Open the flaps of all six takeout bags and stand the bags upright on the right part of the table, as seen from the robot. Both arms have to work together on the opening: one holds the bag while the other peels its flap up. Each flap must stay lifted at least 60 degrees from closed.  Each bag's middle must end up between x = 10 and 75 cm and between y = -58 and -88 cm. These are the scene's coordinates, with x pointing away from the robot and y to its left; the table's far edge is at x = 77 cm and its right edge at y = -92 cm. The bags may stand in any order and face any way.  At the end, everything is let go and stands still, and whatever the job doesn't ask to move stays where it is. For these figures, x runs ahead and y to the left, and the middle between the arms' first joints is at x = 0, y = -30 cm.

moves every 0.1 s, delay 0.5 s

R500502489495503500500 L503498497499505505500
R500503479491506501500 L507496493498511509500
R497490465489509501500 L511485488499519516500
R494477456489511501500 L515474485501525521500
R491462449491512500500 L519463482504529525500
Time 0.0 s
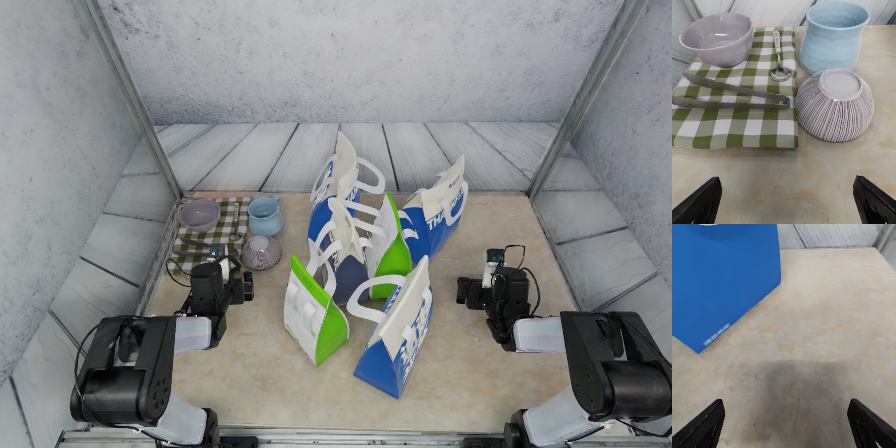C549 R586698377506552585600500493092 L428697383494551586600504505092

R492455447492512500500 L520461480505531528500
R492447449494512499500 L519460477507531530500
R494442451496512499500 L519460477508531530500
R494442451497511498500 L520456477510530531493
R496443451498510497500 L521452477513530531493
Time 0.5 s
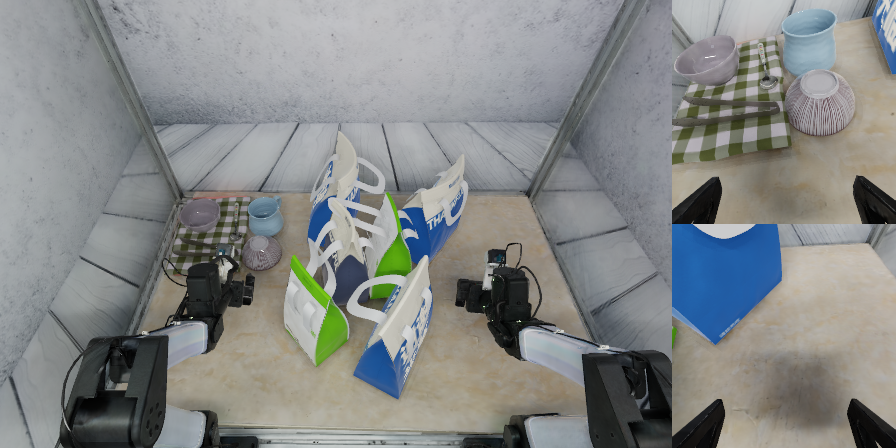C549 R581689367509555583599502488092 L432689379502548588597521486092

R494442452501509496500 L522444477516529532492
R494440454505508495500 L523439475519528533500
R485441459510506495500 L524438473521526533494
R479441464515505495500 L524438470522524532500
R464449469519503494500 L523440469522522531494
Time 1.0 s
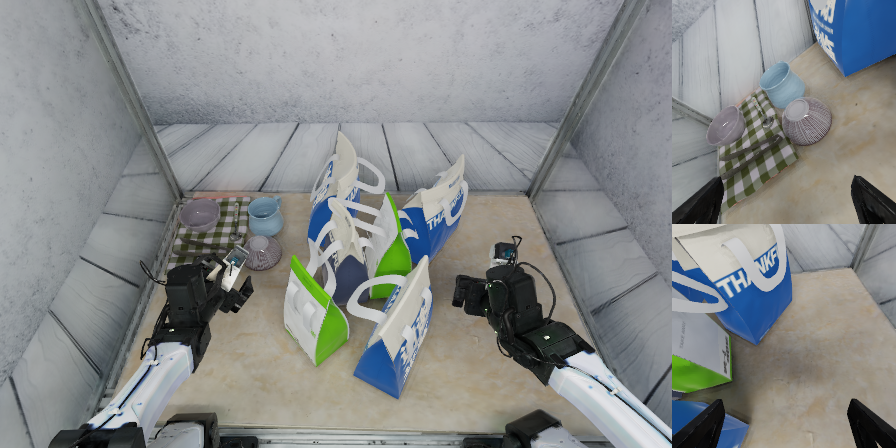C549 R570660352509551585599506486092 L438672370519539590573556461086

R454457472522501493500 L522441468523520530495
R448467475524500492500 L521444469522517527494
R447470477525500493500 L519447470521515524500
R455474482523500494500 L516454473518512520500
R461476485521500496500 L513461478516509516500
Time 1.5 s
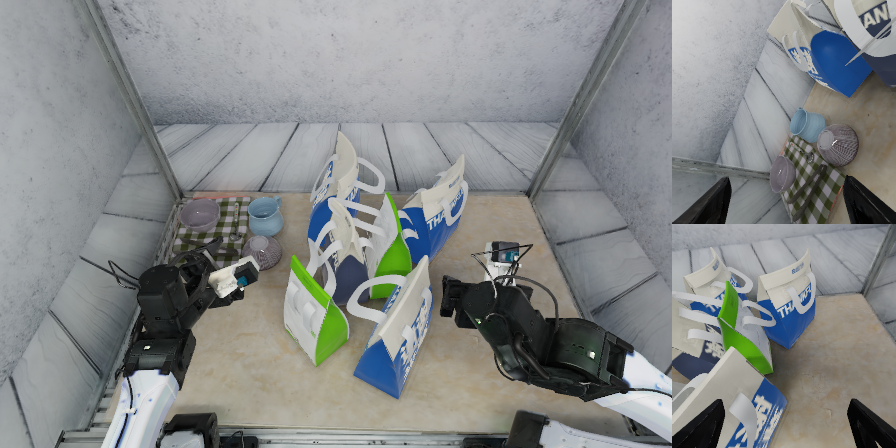C549 R551635335499540592600508498092 L444648361534522592534588467076

R475481490516500496500 L509473483511507511500
R482485493512500496500 L506478486508505507500
R494486497509501497500 L505484490505503504500
R501486499507501498500 L504487492504502502500
R505487500506502498500 L503490493503502501500
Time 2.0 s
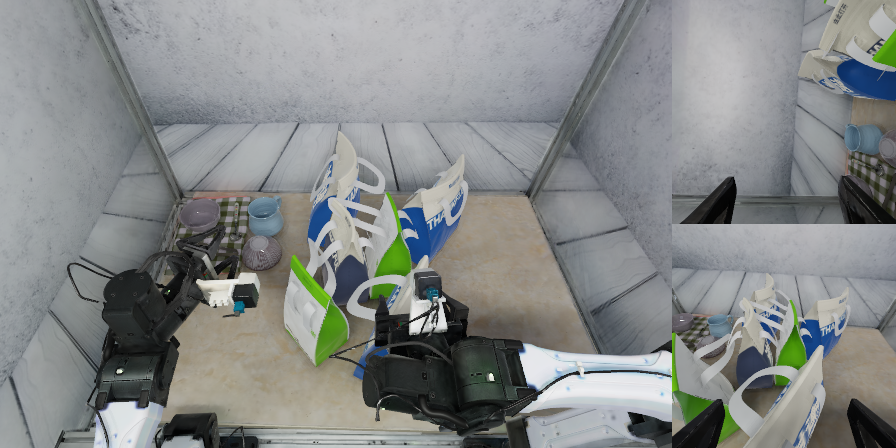C549 R523632325494521598600496507092 L449627352544507590504600491071

R506488500506502498500 L501491494
R505488500506501498500 L502491494
R505490500506501497500 L503491494
R504491500505501498500 L502492495
R504493500503501498500 L501495497
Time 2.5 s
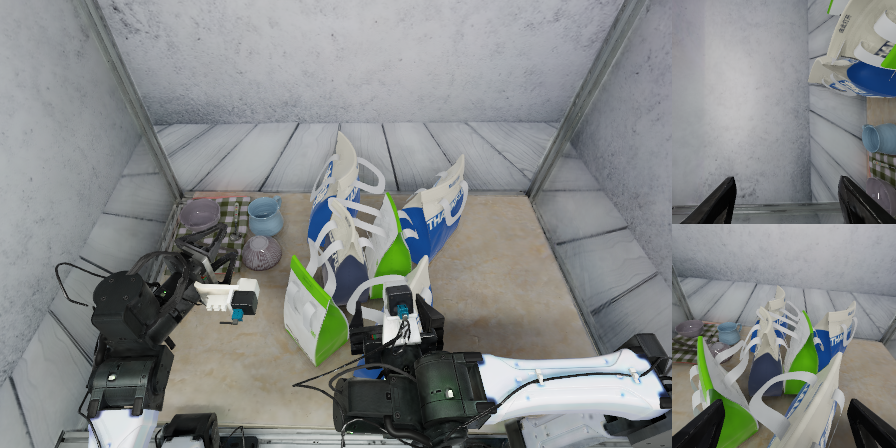C549 R517631323493516598600494508092 L450624350546504588498600496071

R502496500 L500498499
hold
hold
R499502500
hold
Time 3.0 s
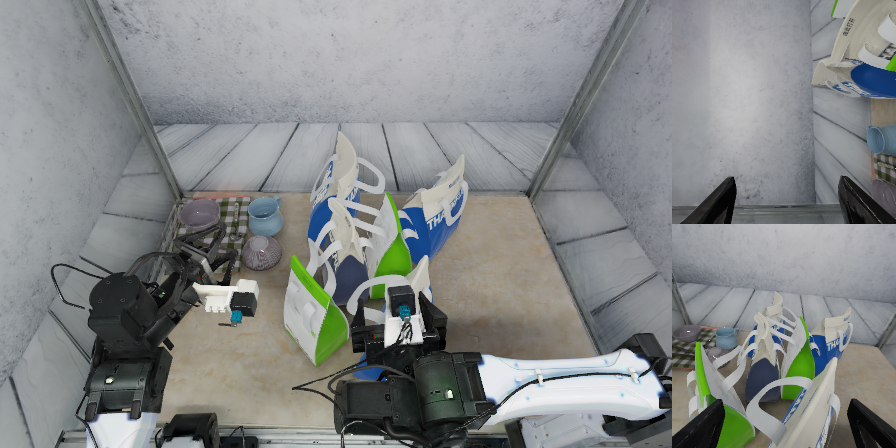C549 R519628323495512599600493506092 L450621348548502588498600498071

hold
hold
R496506500500500503500
R494511501500500505500
R492526502500500506500
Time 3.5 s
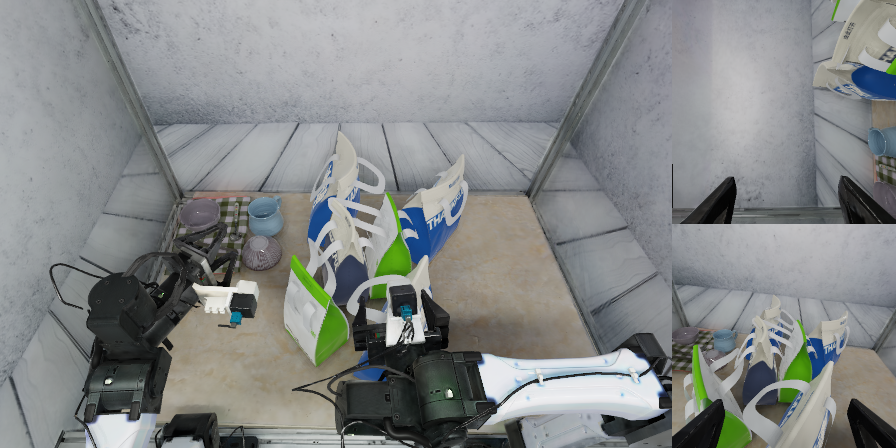C549 R519628323495511599600492506092 L451621348548503587498600498071

R492538504500500505500
R495544506500500504500
R498542507500500504500
R502533508499500504500
R502525508499500503500
R502516506499500503500
R502512505
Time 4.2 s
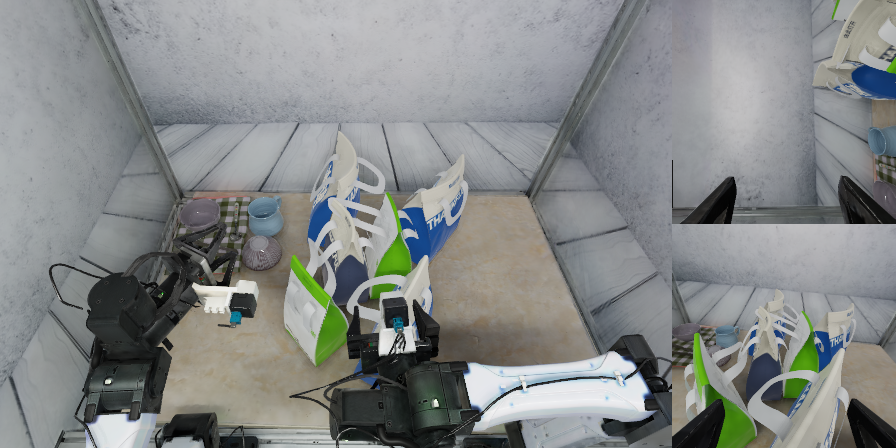C549 R516640323494510599600493507092 L450621348548503588498600498071

R503508504499500501500
R504506503
R504503503
R504502502
R504501502
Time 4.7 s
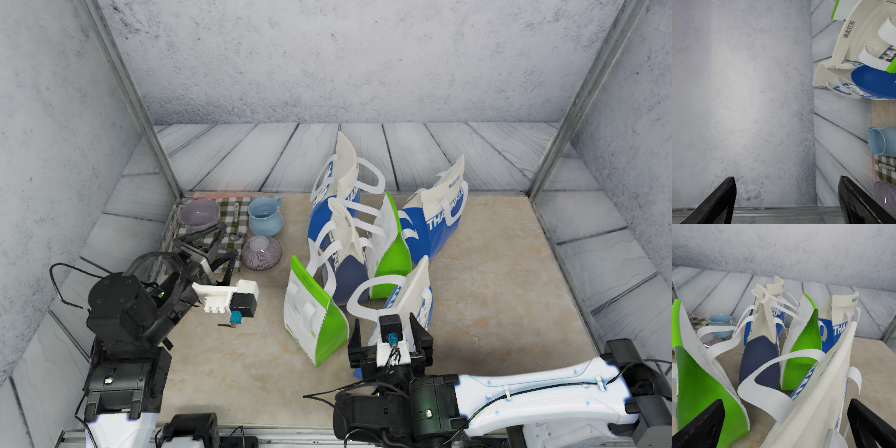C549 R518651325495510599599491506092 L450621348548503588498600498071

R504501502
R504501502
R504501502
R503501502
R501502502
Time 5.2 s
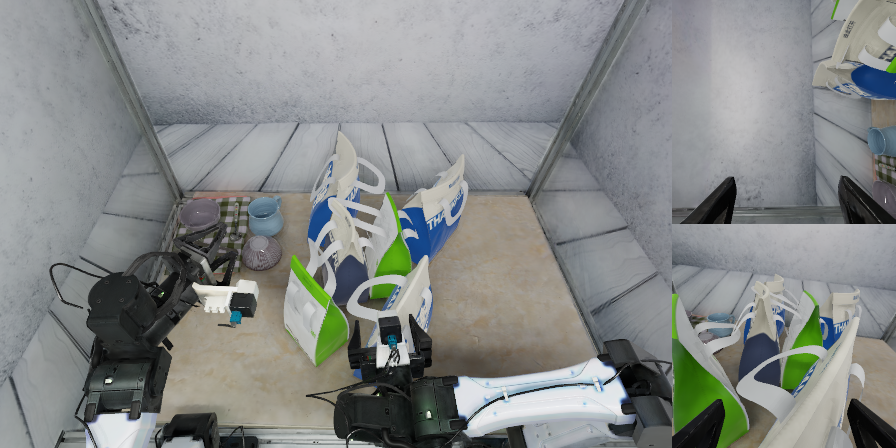C549 R518652325495509599599491506092 L450621348548503588498600498071

R499503501
R498503500
R498502500
R499501500
hold
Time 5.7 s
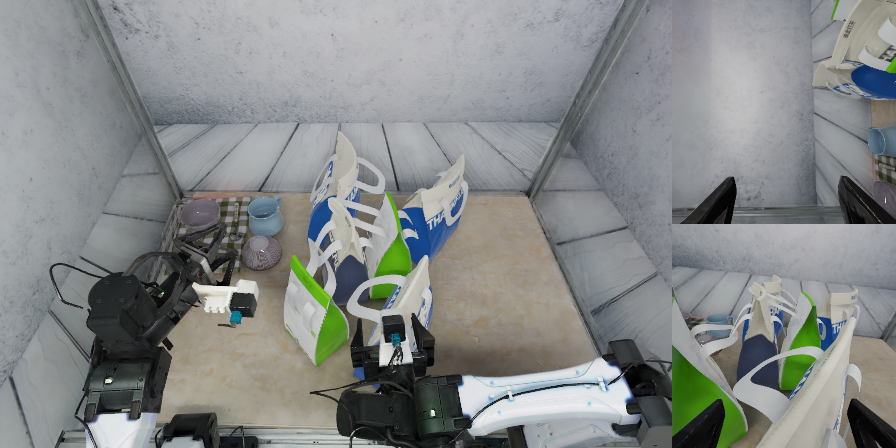C549 R519652326496509599600492505092 L450621348548503588498600498071

hold
hold
R500500500500500500481
R500500500500500500481
R500500500500500500481
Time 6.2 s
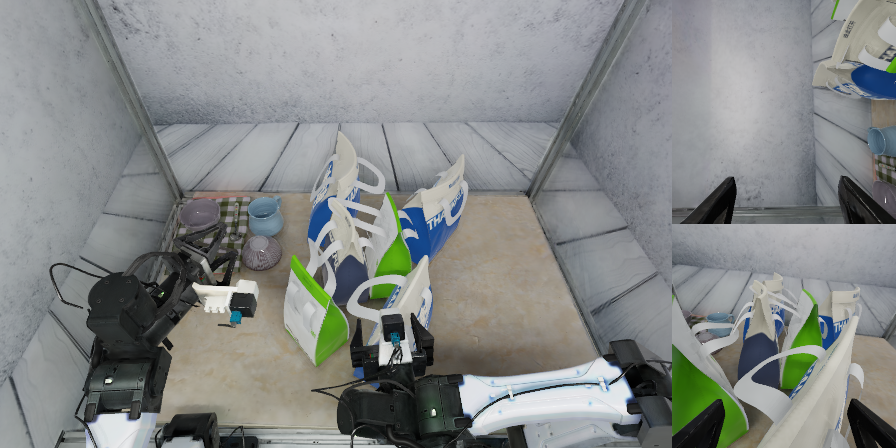C549 R519653326495510599599492506092 L450621348548503588498600498071

R501499500500500500490
R500500500500500500486
R500500500500500500490
R500500500500500500486
R500499500500500500490
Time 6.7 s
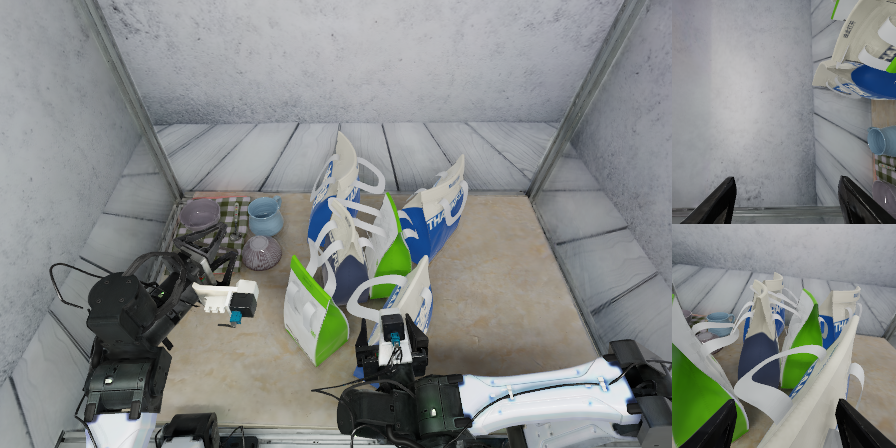C549 R518653326495511599599492506069 L450621348548503588498600498071

R500500500500500500485
R500500500500500500490
R500500500500500500485
R500500500500500500490
R500500500500500500485
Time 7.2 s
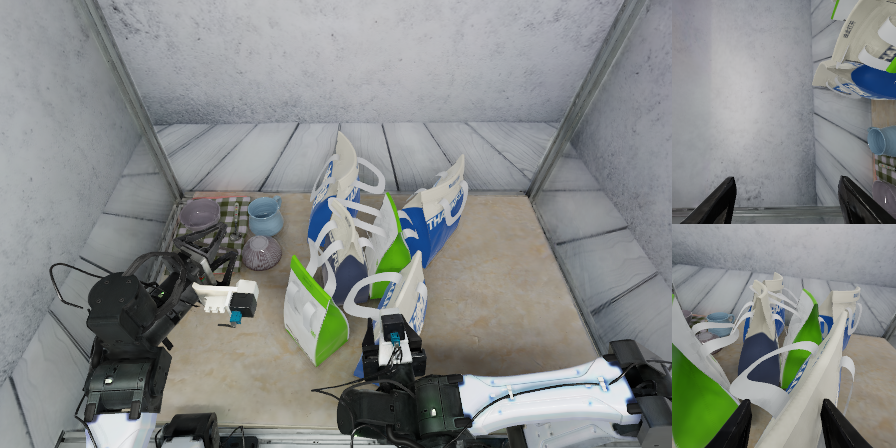C549 R518653326495510599599492506047 L450621348548503588498600498071

R500500499499500500490
R500500499499500500474
R499500499499500501476
R498500499499500502477
R497500500499500502477
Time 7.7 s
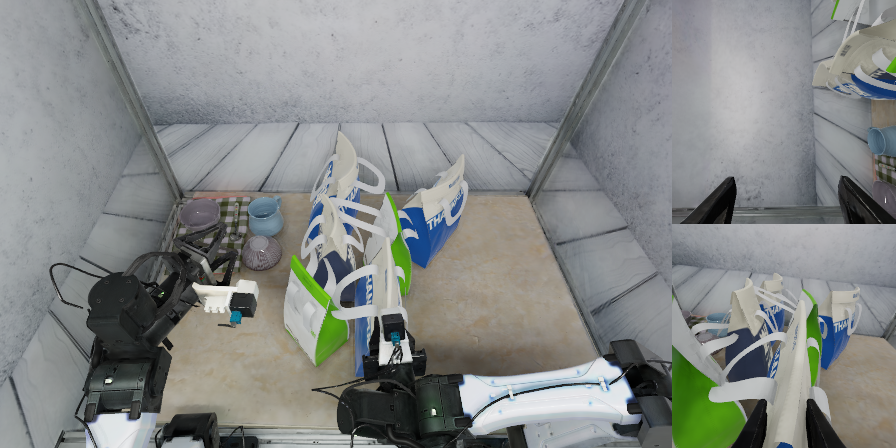C549 R519652326495510599599492506027 L450621348548503588498600498071

R497500500499500502477
R496501500
R496501499
R497501500
R498501500
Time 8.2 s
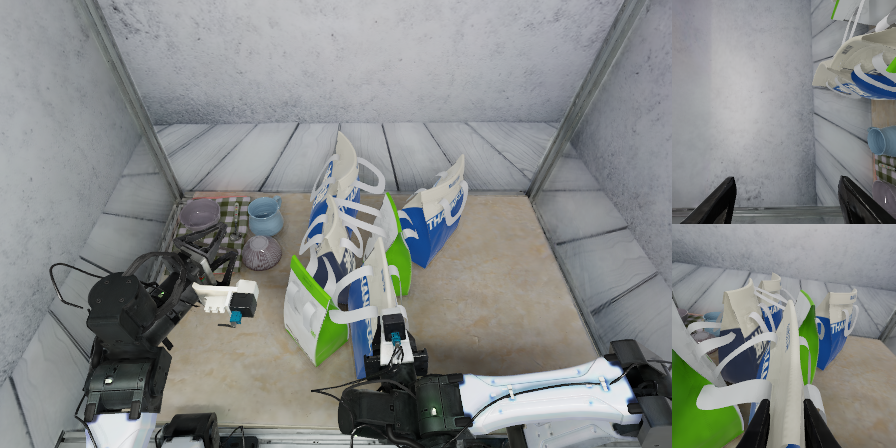C549 R520652326496510599599490505024 L450621348548503588498600498071

hold
hold
hold
hold
hold
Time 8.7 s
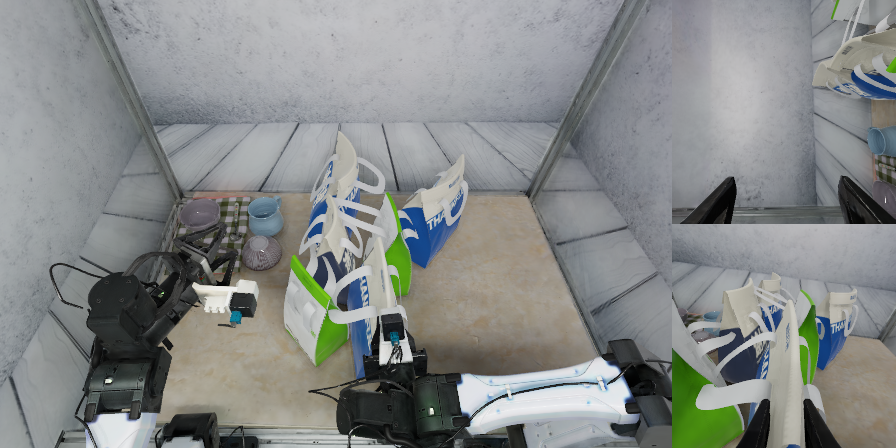C549 R519652326496510599599489505024 L450621348548503588498600498071

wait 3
R500495500500499500490
R502490500500500498490
R502481500
R503472500
R504473500501500497490
R508476501504501495490
R511483501505502492490
R513485501505502491490
R513485501505502491490
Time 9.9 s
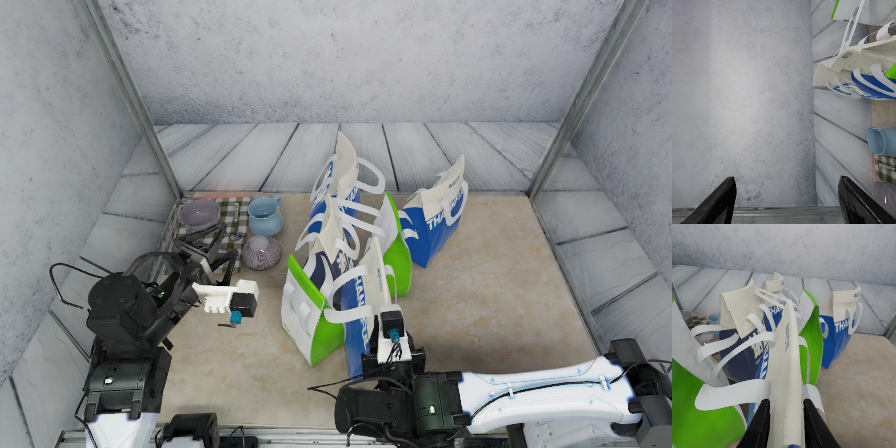C549 R517649326494514599600496507024 L450621348548503588498600498071

R513488502505502491490
R513488502506502491490
R513488502506502491490
R513489501506502491490
R511491501505503492490
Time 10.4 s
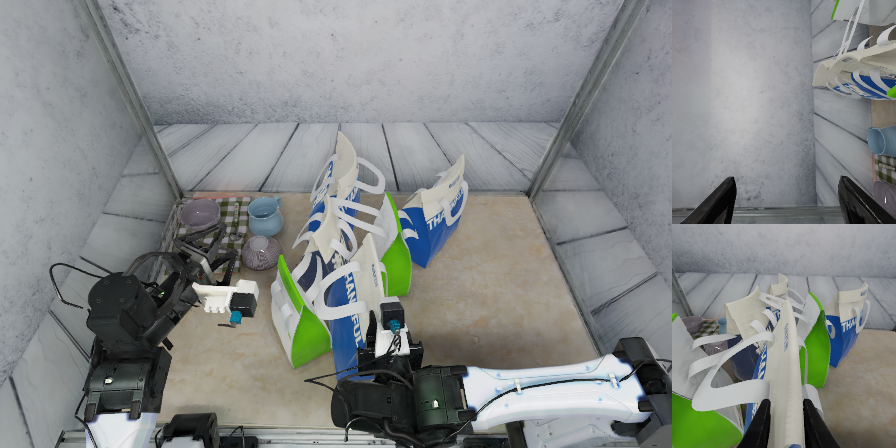C549 R515646326492515599600500508024 L450621348548503588498600498071

R508495501504502493490
R505496501503502496490
R501499501
hold
hold
